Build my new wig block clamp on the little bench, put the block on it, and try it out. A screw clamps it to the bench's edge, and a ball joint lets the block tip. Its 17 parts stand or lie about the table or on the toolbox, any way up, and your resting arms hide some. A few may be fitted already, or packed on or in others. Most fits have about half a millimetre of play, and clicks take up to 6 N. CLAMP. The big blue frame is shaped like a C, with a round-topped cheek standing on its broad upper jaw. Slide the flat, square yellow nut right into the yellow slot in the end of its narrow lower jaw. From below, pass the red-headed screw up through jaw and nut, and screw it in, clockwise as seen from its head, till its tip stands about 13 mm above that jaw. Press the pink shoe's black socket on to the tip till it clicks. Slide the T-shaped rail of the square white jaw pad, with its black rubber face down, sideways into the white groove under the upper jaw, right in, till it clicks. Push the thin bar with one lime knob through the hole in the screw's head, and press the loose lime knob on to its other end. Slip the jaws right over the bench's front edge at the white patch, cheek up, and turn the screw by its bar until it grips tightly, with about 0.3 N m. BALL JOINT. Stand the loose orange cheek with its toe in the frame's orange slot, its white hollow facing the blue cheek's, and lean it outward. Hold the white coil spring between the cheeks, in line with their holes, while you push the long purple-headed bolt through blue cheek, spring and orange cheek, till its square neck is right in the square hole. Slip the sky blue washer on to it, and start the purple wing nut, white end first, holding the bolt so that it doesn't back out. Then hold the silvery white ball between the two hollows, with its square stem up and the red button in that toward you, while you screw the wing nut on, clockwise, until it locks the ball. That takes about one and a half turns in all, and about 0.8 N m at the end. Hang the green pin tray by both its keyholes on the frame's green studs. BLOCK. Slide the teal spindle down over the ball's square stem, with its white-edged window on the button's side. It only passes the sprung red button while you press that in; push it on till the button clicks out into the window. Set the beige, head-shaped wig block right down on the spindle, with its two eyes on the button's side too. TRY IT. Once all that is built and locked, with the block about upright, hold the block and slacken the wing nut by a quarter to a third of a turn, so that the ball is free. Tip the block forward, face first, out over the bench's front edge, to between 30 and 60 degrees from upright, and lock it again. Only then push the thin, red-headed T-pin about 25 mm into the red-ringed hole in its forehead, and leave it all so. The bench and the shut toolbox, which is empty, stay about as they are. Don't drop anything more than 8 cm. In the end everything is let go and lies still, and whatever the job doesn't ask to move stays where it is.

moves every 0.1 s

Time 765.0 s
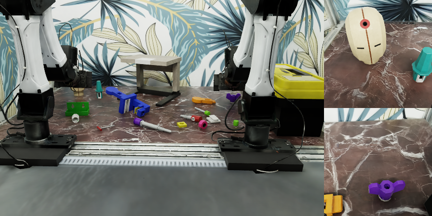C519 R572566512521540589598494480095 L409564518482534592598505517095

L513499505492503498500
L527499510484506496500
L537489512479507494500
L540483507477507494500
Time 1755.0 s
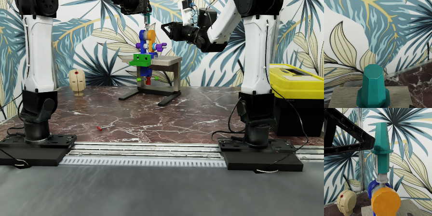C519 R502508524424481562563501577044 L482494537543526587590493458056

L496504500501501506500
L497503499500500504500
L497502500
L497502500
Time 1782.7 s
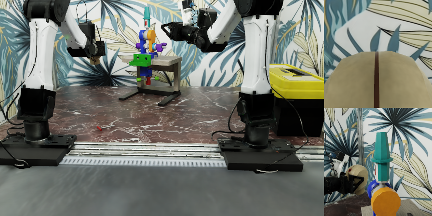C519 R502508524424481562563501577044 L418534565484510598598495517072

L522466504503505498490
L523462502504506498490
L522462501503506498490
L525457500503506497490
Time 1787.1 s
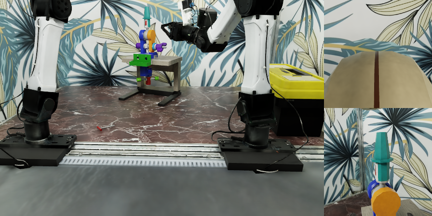C519 R502508524424481562563501577045 L479462541540509591592494461072

R503490501503497502500 L520527511493504508490
R505482502505494504500 L513522508494503506490
R505476502506492505500 L508516505496502504490
R505479503506494505500 L506510504497501502490
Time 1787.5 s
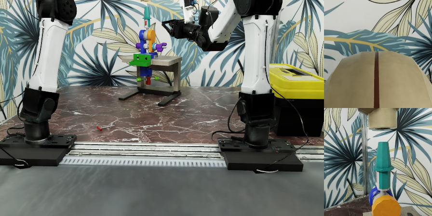C519 R503505524422478559560500580045 L483466543541515590591497459072

R505482502504494504500 L506508504498501502490
R504486502502495503500 L506508504498501502490
R505487504502496503500 L506509504498501502490
R506488505501497503500 L505510504498501502490
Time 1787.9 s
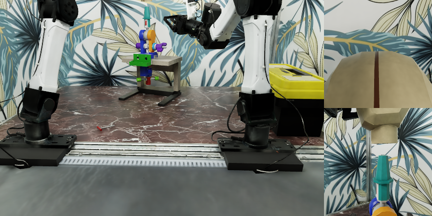C519 R505500524420473554556499583045 L484467543542516589591498458072

R505491505501497503500 L503508502
R505492506501497503500 L501502501
R505491506501497503500 L500498499
R504493505500498502500 L499497499
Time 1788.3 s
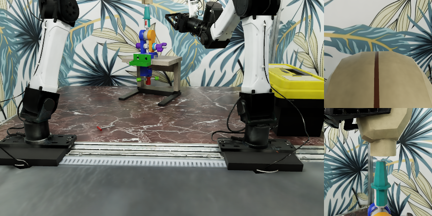C519 R506498526419471551554499584045 L484469544542518589591498458072

R503494503 L499498500
R502496502 L499498500
R502497503 L499498500
R502497503 L499498500
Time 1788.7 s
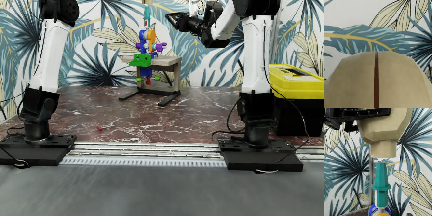C519 R506498526419471551553499585045 L484469544542518589591498458072

R502497503 L499498500
R502498503 L499498500
R501500502 L499498500
R500501502 L499498500
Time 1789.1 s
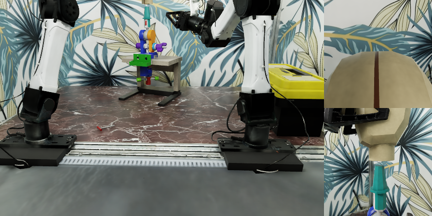C519 R507497526419470551553500585045 L484469544542518589591498458072

L499498500
L499498500
hold
hold
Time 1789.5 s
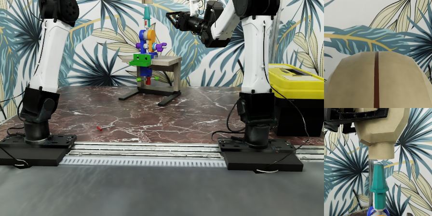C519 R507497526419470551553500585045 L484469544542517589590498457072

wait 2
L499501498
L498501497501498500490
L498505497
L496503495502499500490
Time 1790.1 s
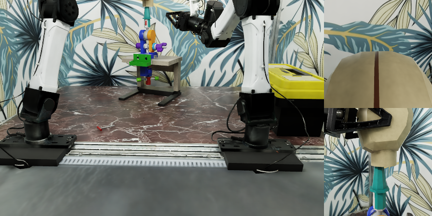C519 R507497526419470551553500585045 L485472544542518589590498457072

L496499493
L496503495
L497506496
L498510497499499501490
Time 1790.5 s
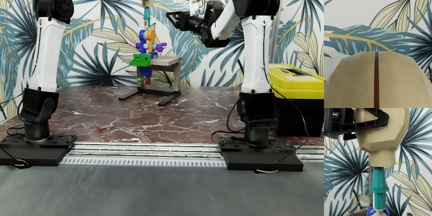C519 R507497526419470551553500585045 L485472544543514589590498457072

L498511497498499502490
L498515497497499503490
L498518497496499503490
L498521498495499503490
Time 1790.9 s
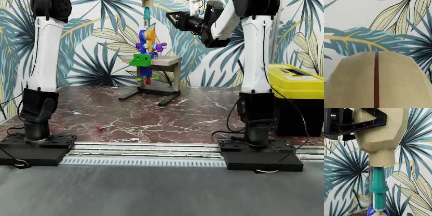C519 R507497526419470551553500585045 L484471543543512590590498457072

L499520498494499504490
L499520499494499504490
L499521499493499504490
L499520499493499504490
L499521499493499504490
L499520499493499504490
L499520499494499504490
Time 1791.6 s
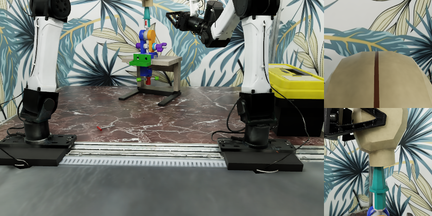C519 R507497526419470551553500585045 L484471543543511590590498457072

L499520499494499504490
L499519500494499504490
L500519501494499504490
L500502502
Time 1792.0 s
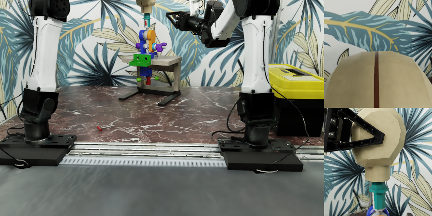C519 R507497526419470551553500585045 L484478542542520589591499458072

L500493502
L500494502
L500494501
L500494502
L500494502
L500494501
L500494501
L500494501
L500494501
L500494501
L500493500
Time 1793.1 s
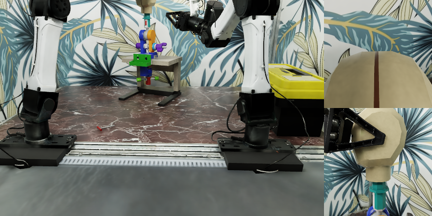C519 R507497526419470551553500585045 L484478543541519589591499459072

L501494500
L501495500
L501496500
L501497500
L501497500
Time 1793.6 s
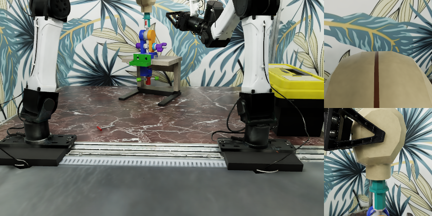C519 R507497526419470551553500585045 L484477543541519589591499459072

L501497500
L500498500
hold
hold
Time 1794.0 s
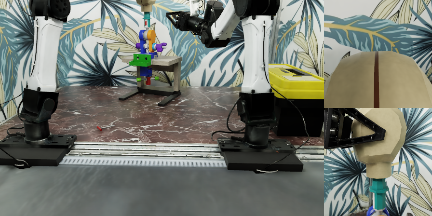C519 R507497526419470551553500585045 L484477543541518590591499459072

hold
hold
L500502500500501500508
L501503500501501499500
L501506500
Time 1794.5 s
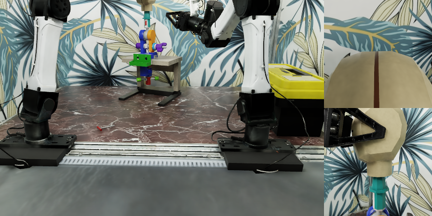C519 R507497526419470551553500585045 L484476543541517590591499458072

L501511500
L500513498
L499513497
L498513495
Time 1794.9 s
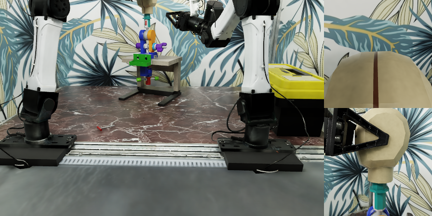C519 R507497526419470551553500585045 L485479544541515590591499458072

L497516496
L498514496
L498513496497501502500
L499514496496501503500
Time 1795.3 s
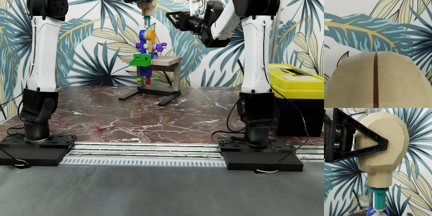C519 R507497526419470551553500585045 L484480544541514590591499458072

L499518496495501504500
L499518496495501504500
L500521496494501504500
L500524497493501504500
L500525497493501505500
L499525497493501505500
L500525497493501505500
L500525497493501505500
L500524497493501505500
L499524497493501505500
L499522497493501504500
L500521497494501504500
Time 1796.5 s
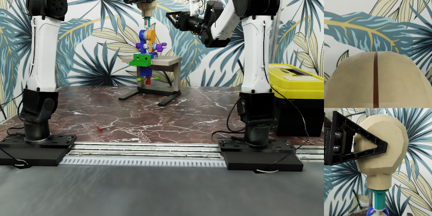C519 R507497526419470551553500585045 L484481543541515590591499458072

L500520498493501504500
L500519498493501504500
L500516499494500503500
L500515499495500503500
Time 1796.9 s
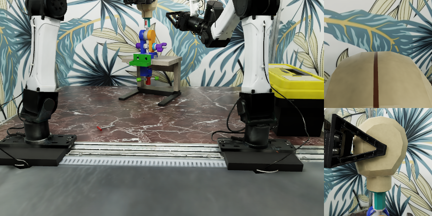C519 R507497526419470551553500585045 L484482543542516590591499458072

L500514499495500503500
L500514500495500503500
L501513500496500502500
L501513501496500502500
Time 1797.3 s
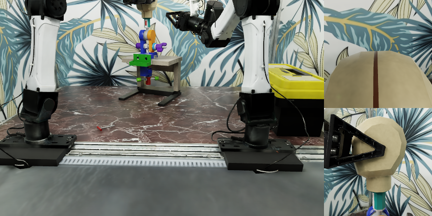C519 R507497526419470551553500585045 L484483543542517589591499458072

L501512501496500502500
L500512501496500502500
L501512501497500502500
L501511501497500502500
L501511501497500502500
L500511501497500502500
L500511502497500502500
L501511501497500502500
L501511501497500502500
L501511501497500502500
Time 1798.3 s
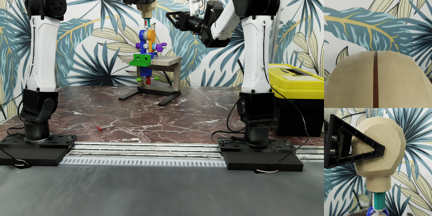C519 R507497526419470551553500585045 L484483542542517589591499458072

L500505501499500501518
L500500500500500500518
L501486502505500497511
L502457504514500491500
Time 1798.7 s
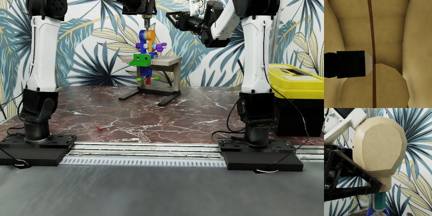C519 R507497526419470551553500585045 L484496541540534585590501457090

L502451505516499490500
L502451505516499490500
L502451505516499490500
L501451506516499490500
L501452506516499490500
L501452505516499490500
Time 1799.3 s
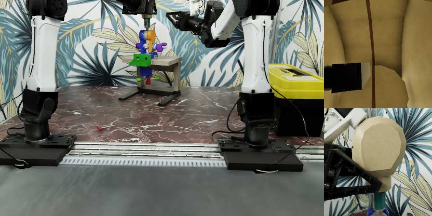C519 R507497526419470551553500585045 L484495541541534585590501456090

L502454505516499490500
L502457505515499491500
L501462504513499492500
L501468503511500493500
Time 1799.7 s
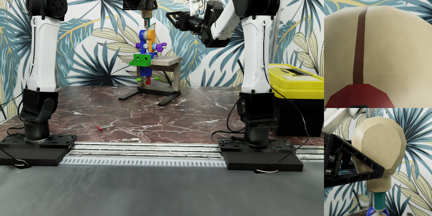C519 R507497526419470551553500585045 L484489542542526587590500456090

L500475502509500495500
L500482501507500496500
L500486500505500497500
L499491499503500498500
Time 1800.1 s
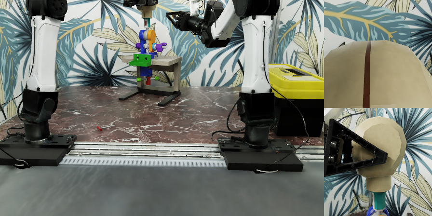C519 R507497526419470551553500585045 L485485543543519588590499456090

L499496499
L499499498
hold
L499503499
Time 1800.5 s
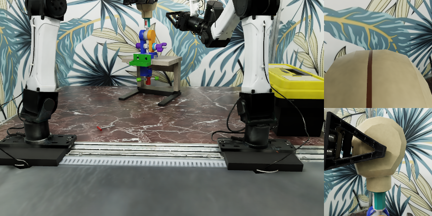C519 R507497526419470551553500585045 L485483542543517589590499456090

L500504500
L500506501
L500507501
L500506501
L500506501
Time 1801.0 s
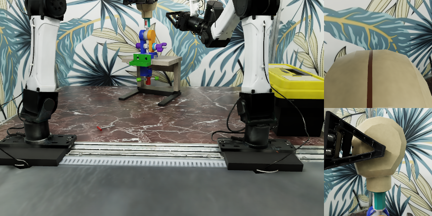C519 R507497526419470551553500585045 L485483542543517589590499456090

L500505501
L500505501
L500504501
L500503500
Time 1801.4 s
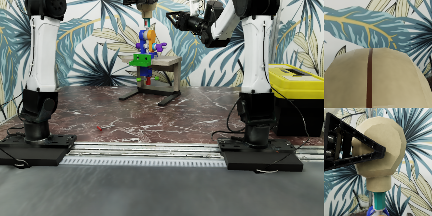C519 R507497526419470551553500585045 L485483542543518589590499456090

L500503500
R502506506502507500486 L500503500
R505511512504514500486 L500502500
R507518515505519498492
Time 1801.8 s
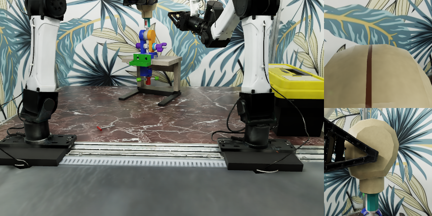C519 R508496528422469554557499582031 L485484542543518588590499456090

R506526514504520496500
R505530512504520493500
R506529511505520492500
R508528510505520491500
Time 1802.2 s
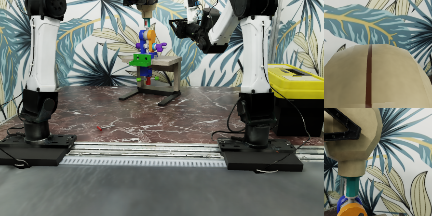C519 R510504532433471568573492568031 L485484542543519588590499456090

R508528509505520491500
R509528507504519490500
R509528505504519489500
R510527503503518488500
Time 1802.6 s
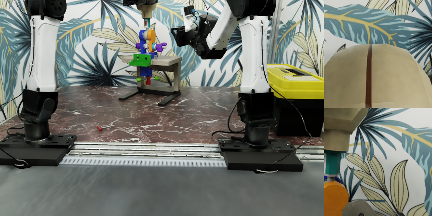C519 R513512535444475579583483554031 L485484542543519588590499456090

R510527502503518488500
R510527501503518487500
R510528501503517487500
R511528499502517486500
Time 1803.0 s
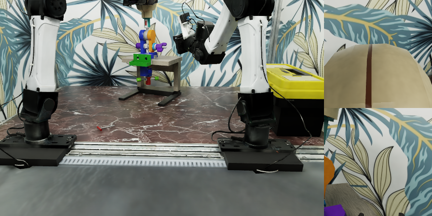C519 R515520536455481587588472539031 L485484542543519588590499456090

R511527498502516486500
R512526496501516486500
R512525496501515486500
R512525495501515485500
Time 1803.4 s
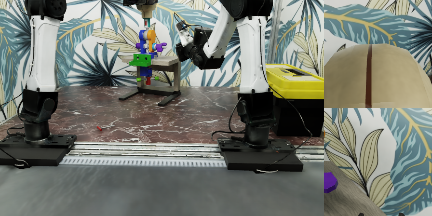C519 R519526536465486593588461527031 L485484542543519588590499456090

R512525494501515485500
R511525493501514484500
R509525493501514484500
R507527493501513484500
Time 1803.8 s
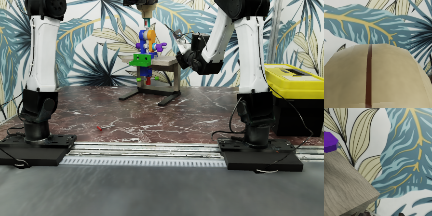C519 R522534535477492597584448516031 L485484542543519588590499456090

R504529493501512484500
R503531492500512483500
R503530491500511483500
R502529489500511483500
